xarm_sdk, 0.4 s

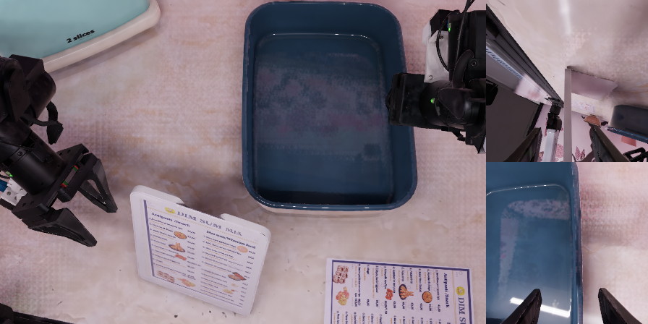R 421 -198 112, 46 19 -87, 15 -98 -14, 53. L 173 193 110, -32 -63 -71, 94 -15 -29, 48. Camera 8 -28 808, 37 7 -93, 18 -98 0
right.set_servo_cartesian([420.5, -198.5, 111.7, -171.0, -28.7, 4.4])
right.set_gripper_position(532)
left.set_servo_cartesian([172.6, 193.4, 109.8, -157.5, 39.8, 95.6])
left.set_gripper_position(477)

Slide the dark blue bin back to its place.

right.set_servo_cartesian([430.2, -195.2, 77.2, -171.0, -28.7, 4.4])
right.set_gripper_position(469)
left.set_gripper_position(479)
